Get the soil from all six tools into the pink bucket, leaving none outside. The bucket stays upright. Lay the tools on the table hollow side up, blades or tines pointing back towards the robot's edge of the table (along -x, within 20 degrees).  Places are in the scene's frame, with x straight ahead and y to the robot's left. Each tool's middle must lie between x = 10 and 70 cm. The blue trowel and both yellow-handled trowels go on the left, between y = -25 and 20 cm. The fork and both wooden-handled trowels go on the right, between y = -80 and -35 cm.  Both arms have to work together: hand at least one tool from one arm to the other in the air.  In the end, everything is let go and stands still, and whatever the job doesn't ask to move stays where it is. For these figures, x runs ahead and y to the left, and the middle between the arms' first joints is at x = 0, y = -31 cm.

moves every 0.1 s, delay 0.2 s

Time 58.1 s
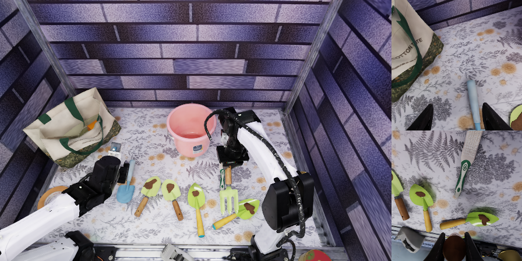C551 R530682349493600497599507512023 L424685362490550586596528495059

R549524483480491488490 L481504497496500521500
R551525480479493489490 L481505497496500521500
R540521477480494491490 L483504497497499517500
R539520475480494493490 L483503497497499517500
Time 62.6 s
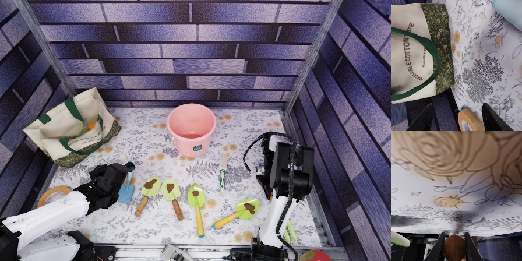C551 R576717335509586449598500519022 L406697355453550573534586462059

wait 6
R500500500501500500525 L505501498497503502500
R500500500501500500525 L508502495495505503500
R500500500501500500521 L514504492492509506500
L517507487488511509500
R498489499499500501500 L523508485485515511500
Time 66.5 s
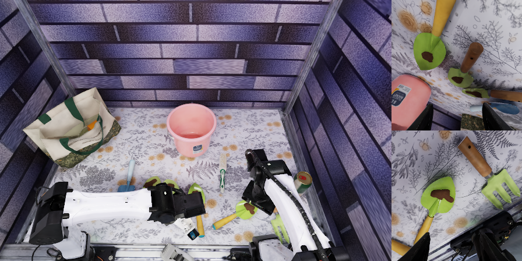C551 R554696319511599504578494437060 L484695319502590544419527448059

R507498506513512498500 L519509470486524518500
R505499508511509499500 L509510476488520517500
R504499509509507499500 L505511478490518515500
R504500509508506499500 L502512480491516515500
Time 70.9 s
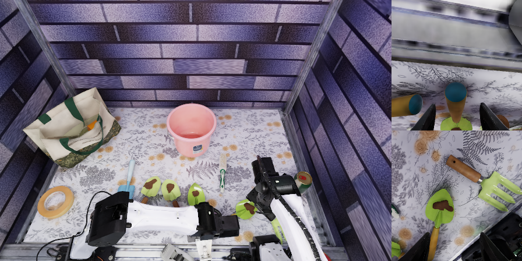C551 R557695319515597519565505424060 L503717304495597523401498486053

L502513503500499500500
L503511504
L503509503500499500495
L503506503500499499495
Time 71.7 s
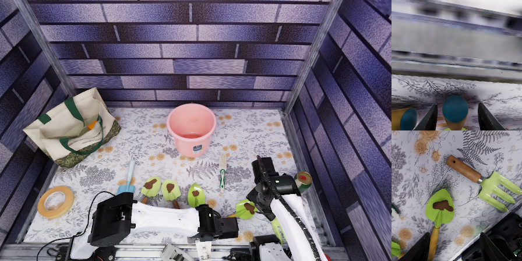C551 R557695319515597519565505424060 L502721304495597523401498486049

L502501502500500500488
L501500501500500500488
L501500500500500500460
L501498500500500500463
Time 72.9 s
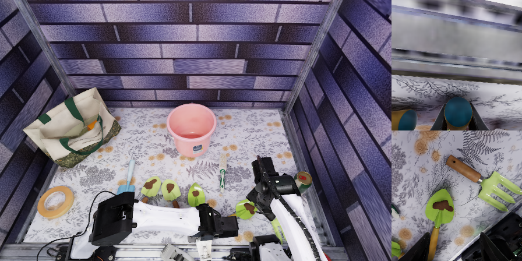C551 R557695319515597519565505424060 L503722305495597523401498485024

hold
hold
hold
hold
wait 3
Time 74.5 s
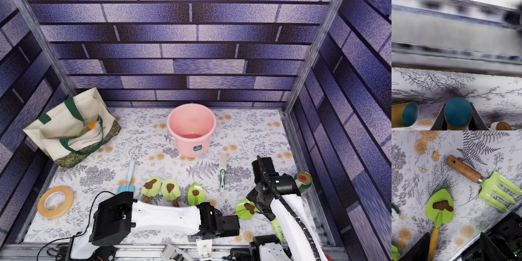C551 R557695319515597519565505424060 L502717305492597523401495486024

L475432514501505500490
L471428518502506499490
L470429526503507498490
L471433531505508497490
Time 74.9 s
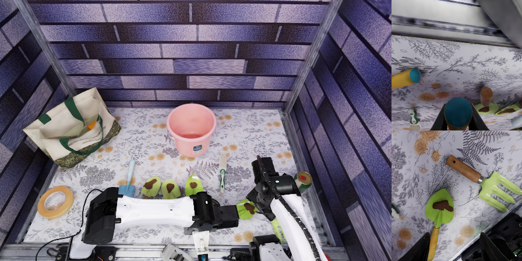C551 R557695319515597519565505424060 L499703308493597523401496488024

L481441541507507496490
L490447549509507496490
L496459550509505497490
L498471547508503500490
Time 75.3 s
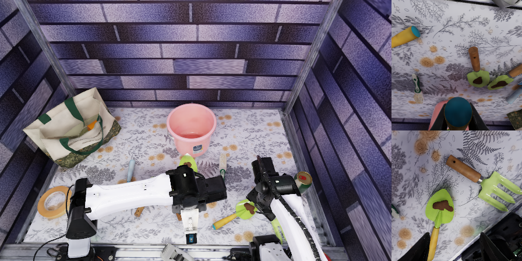C551 R557695319515597519565505424060 L493681321501596527400503491024

L498485537506502503490
L504495535504500501490
L508497537503499498490
L510495534503499496490
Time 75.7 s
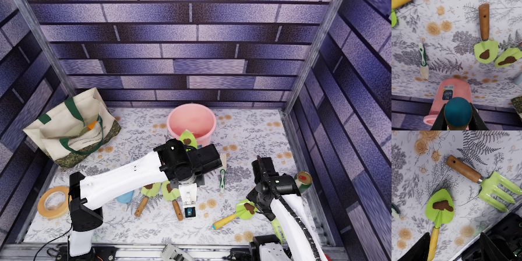C551 R557695319515597519565505424060 L493671334505594534401508491024

L516494536502498491490
L520496535500498487490
L521497531499499487490
L523497534499499483490
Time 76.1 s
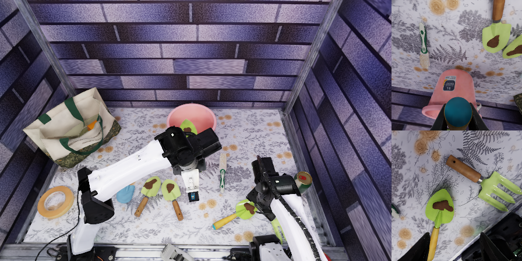C551 R557695319515597519565505424060 L495669345508593536402513488024

L527494536498499479490
L526495529499500481490
L527491531498500478490
L528490530497500475490
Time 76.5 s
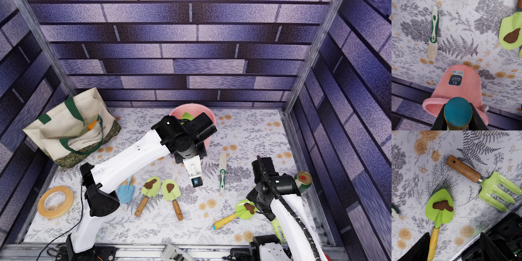C551 R557695319515597519565505424060 L498668357520592535406527481024

L527486529494500472490
L525483529493499470490
L521483522490499470490
L520483515488500471490
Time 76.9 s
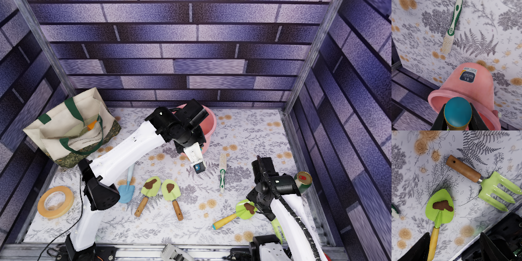C551 R557695319515597519565505424060 L501666366536588531413544476024

L516483508485501472490
L513478504484502471490
L509478502482503472490
L505476501482504472490
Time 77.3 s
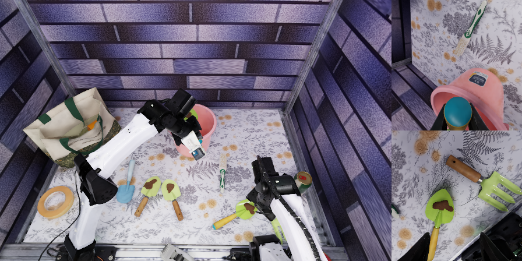C551 R557695319515597519565505424060 L502665371554582519425557465024

L502472502483505471490
L501475504483506472490
L498474505483506471490
L498474507484507471490
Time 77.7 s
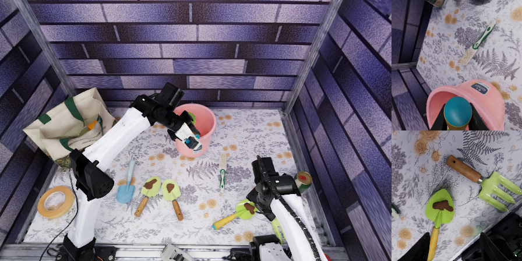C551 R557695319515597519565505424060 L499664374569573504438562452024

L496482508483507471490
L495488508483506473490
L499495505486506479490
L500496503488506481490
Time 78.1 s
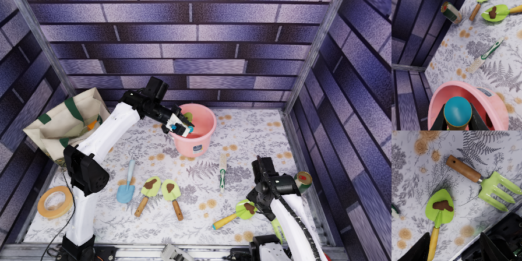C551 R557695319515597519565505424060 L495659378582557495450566443024

L501495502491506483490
L500499502490505485490
L498500503492504487490
L500500502494503489490
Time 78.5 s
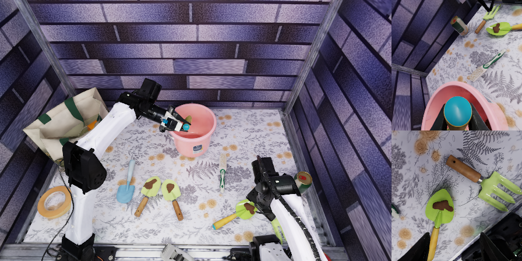C551 R557695319515597519565505424060 L493659380588545487458564436024

L501501501494504490490
L500500501494504489490
L498499502494504488490
L497501503493503489490
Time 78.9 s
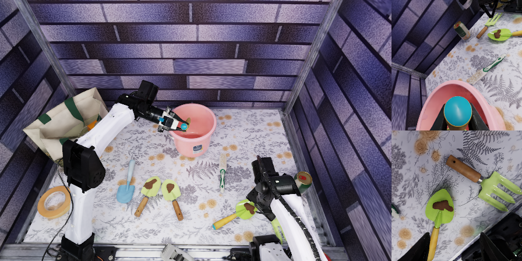C551 R557695319515597519565505424060 L491660381591538484462563432024

L499500501495503491490
L502498500497503492490
L504499498498503493490
L503499498498503494490
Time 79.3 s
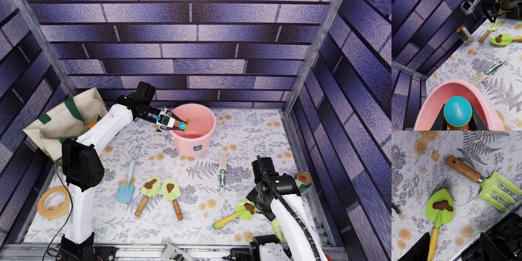C551 R557695319515597519565505424060 L490660382593533483465561429024

L503497498499503495490
L503495497500503495490
L502496498500503495490
L502498499499502497490
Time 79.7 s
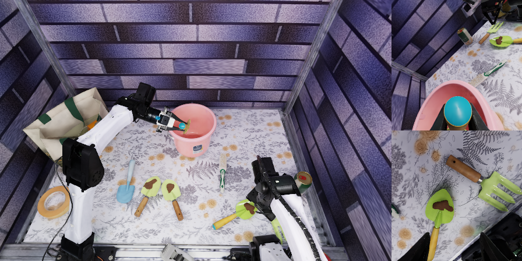C551 R557695319515597519565505424060 L490661382593531482466561428024

hold
L501502500
L500503500
L500503501
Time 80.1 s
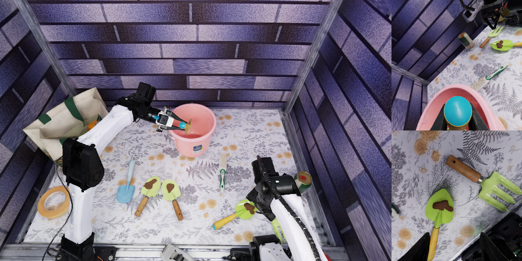C551 R557695319515597519565505424060 L490659382594528480467562429024

hold
hold
hold
hold
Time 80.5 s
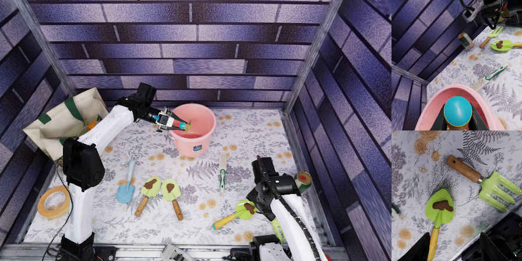C551 R557695319515597519565505424060 L490660382594528480466561429024

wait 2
L500492502499497502490
L500484505498494504490
L499472508496488506490
L498462509495484508490
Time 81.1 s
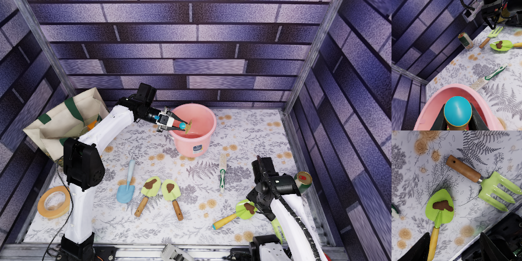C551 R557695319515597519565505424060 L490659382594528480467560427024

L495453505496481509490
L493438500498479509490
L490434494501479507490
L487436490501481506490
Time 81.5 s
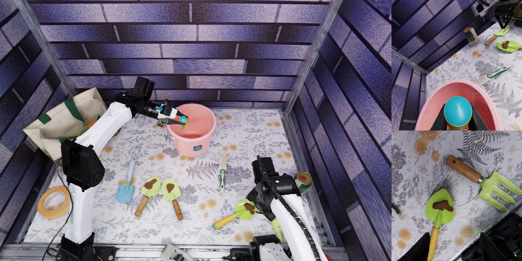C551 R557695319515597519565505424060 L490654386593534490472552419024

L487449487500482505490
L487459489499483505490
L484470489497482506490
L482474489497482506490
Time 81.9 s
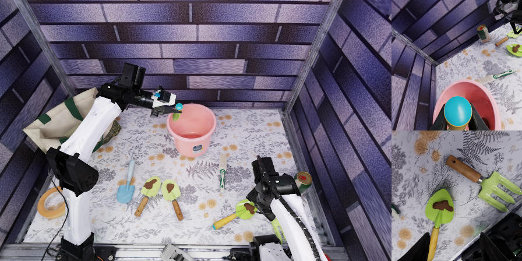C551 R557695319515597519565505424060 L487638385592539505483551416024

L476478488496480507490
L472483487494479508490
L467494487491477510490
L465504489489476511490
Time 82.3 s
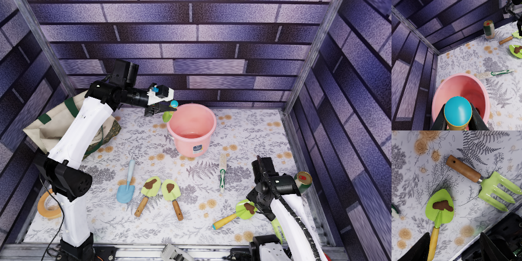C551 R557695319515597519565505424060 L482633382588545516494545411024

L463515491487476511490
L462519492486476511490
L459521494487475511490
L458521494487475511490
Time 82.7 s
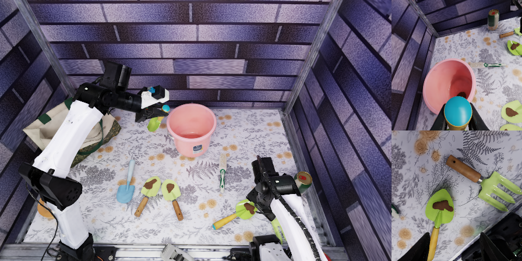C551 R557695319515597519565505424060 L473637377577558525508529405024

L458522493488476511490
L458521493488476511490
L458523493488476511490
L458524493488476511490
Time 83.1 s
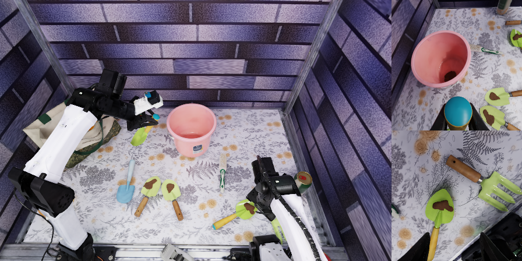C551 R557695319515597519565505424060 L463646376564571528526515405024

L458526492487476511490
L458526492487476511490
L458526491488476512490
L458526490488477512490
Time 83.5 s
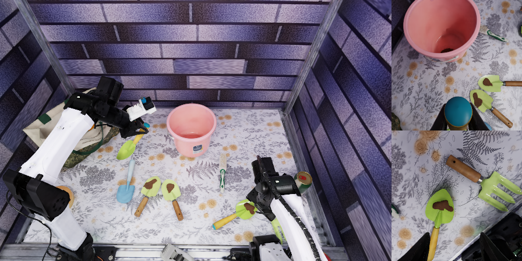C551 R557695319515597519565505424060 L454656374553581528542503409024

L458525489488477512490
L457525489488477512490
L467515491493483510490
L468516490492483510490
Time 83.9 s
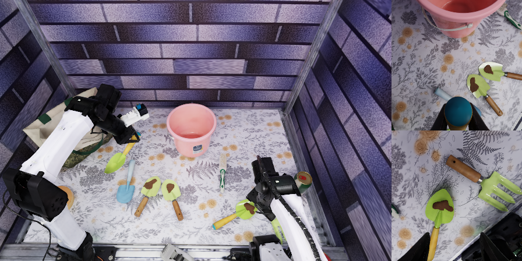C551 R557695319515597519565505424060 L444666372539589522560494420024

L467519489491482511490
L471515490493485509490
L468520489491484510490
L466523490490483511490
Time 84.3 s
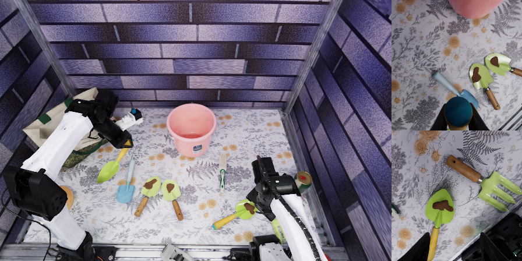C551 R557695319515597519565505424060 L436673370529594517572490431024

L472519491492486510490
L469523490490484511490
L467528490487483512490
L462535488484480513490
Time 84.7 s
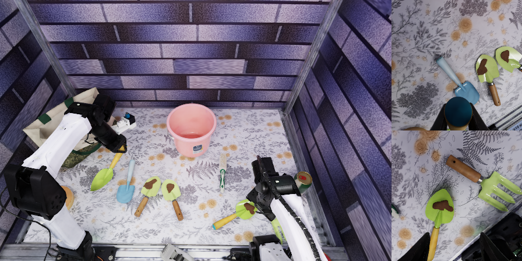C551 R557695319515597519565505424060 L428679368521597512582489444024

L459539488482478513490
L459538485483478514490
L459536485483478514490
L469524487488484512490
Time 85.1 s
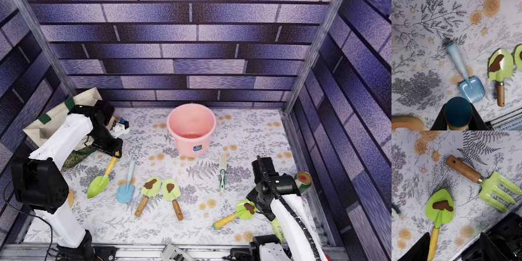C551 R557695319515597519565505424060 L419690367512599499592489463024

L470525488488486511490
L470528486488486511490
L471529486488487510490
L474534487489489509490
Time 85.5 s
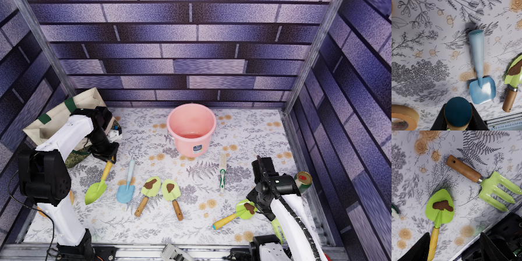C551 R557695319515597519565505424060 L413698366507599491597491478024

L479533489492492508490
L483531491494495508490
L484528492495496507490
L487518494497497506490
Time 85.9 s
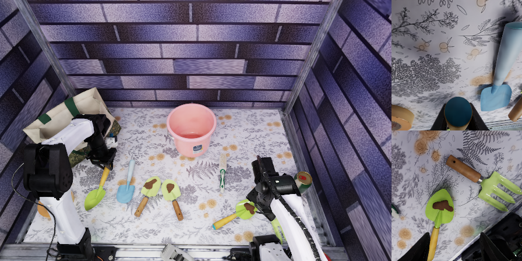C551 R557695319515597519565505424060 L407708363505598481599493490024

L488515494497498506490
L490513493497499506490
L491514491496500506490
L491514489496500506490
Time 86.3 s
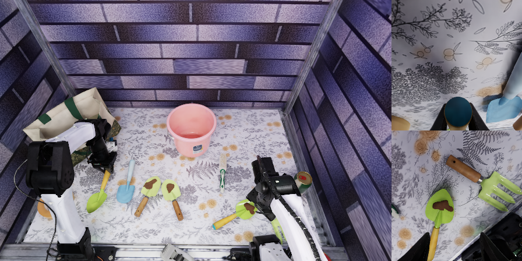C551 R557695319515597519565505424060 L406714363504598480600494493024

L491512490496500505490
L491511490496500505490
L491511491496500505490
L491511489496500505490
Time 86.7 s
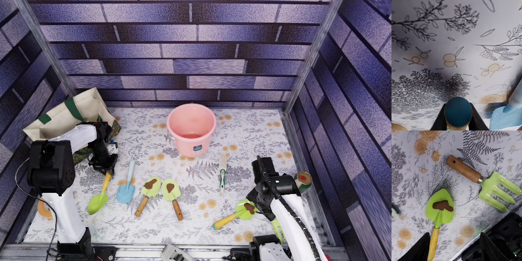C551 R557695319515597519565505424060 L406718363504598479600494493024

L491508490496501505490
L491505490497501505490
L491503491497500505490
L491502491497500505490
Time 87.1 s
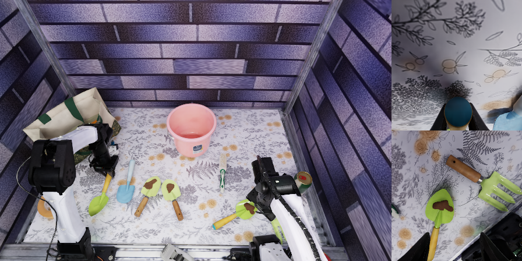C551 R557695319515597519565505424060 L406720362504598478600494494024

L491501491496501505490
L491501491496500505490
L492501491496500505490
L494501491497500503490
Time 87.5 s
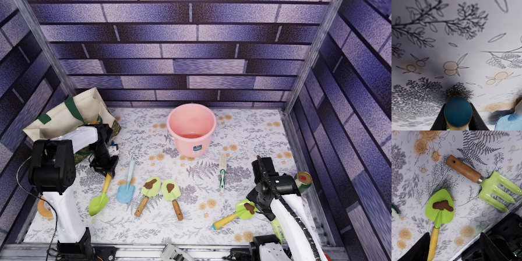C551 R557695319515597519565505424060 L405720362502598479600496493024

L497500493497500502490
L499499495
L500498499
hold
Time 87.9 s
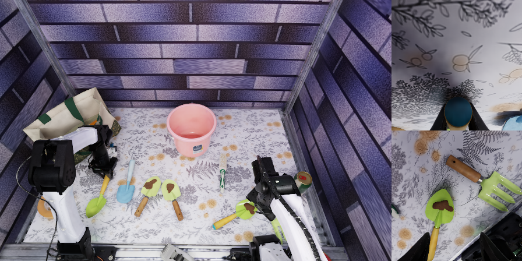C551 R557695319515597519565505424060 L403721360500597476600499493024

hold
L501499502
L501499502
L501499502
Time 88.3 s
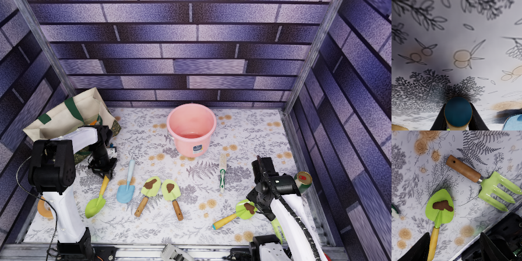C551 R557695319515597519565505424060 L403721360499597475600499493024

L501499502
L501499502
L501499502
L501499502
L501499502
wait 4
L500500500500500500523
L500500500500500500523
L500500500500500500520
hold
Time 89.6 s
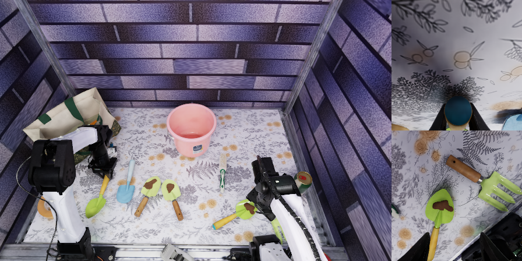C551 R557695319515597519565505424060 L403721360499597475600499493045

hold
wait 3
L500490498499500500500
L500481495497500500500
L503470496498498501500
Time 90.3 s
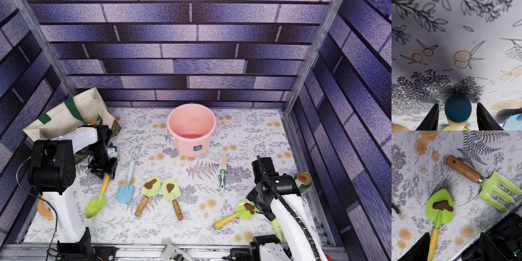C551 R557695319515597519565505424060 L403721360499597475600499493046

L505464497499496501500
L515463497503492502515
L525463498507488503515
L536469492509487503508
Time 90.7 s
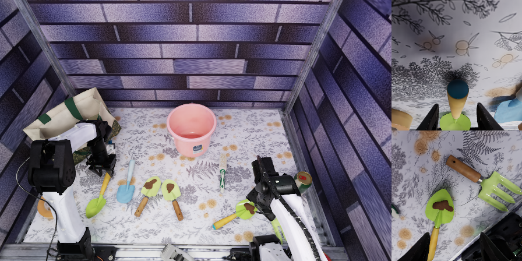C551 R557695319515597519565505424060 L404713361499597474600500497052

L541474489509487503500
L541481486508486502500
L540487482507486502500
L540491482506487502500
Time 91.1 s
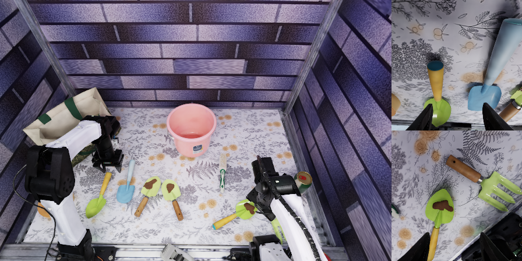C551 R557695319515597519565505424060 L414705360497598483600504505060

L541492483507487501500
L528494490506490500500
L527495491507489500500
L531495490508489500500
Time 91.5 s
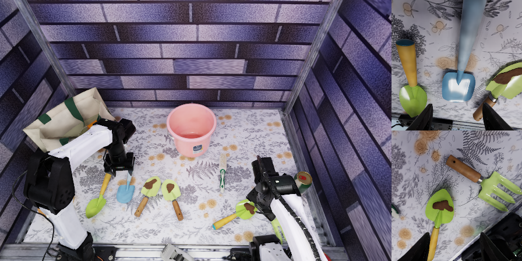C551 R557695319515597519565505424060 L429701353495599487599506513060

L537494488509489501500
L529494491508492501500
L526495492508491501500
L527494492509490501500
